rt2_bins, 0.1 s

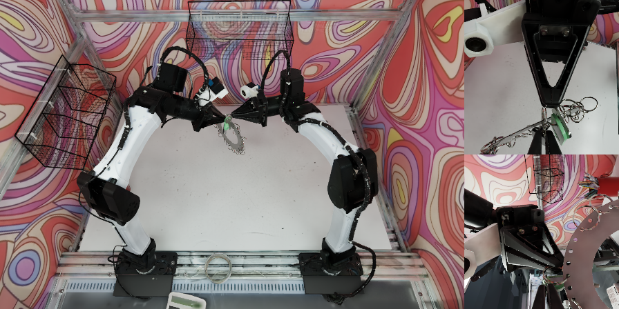R 356 3 359, -23 97 -3, -5 -4 -100, 1. L 347 48 350, 21 -79 -57, -95 -30 7, 3. Camera -184 -1 937, 56 2 -83, 1 -100 -2

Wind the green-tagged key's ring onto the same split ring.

0 128 128 130 128 128 128 255 128 128 130 118 125 128 255
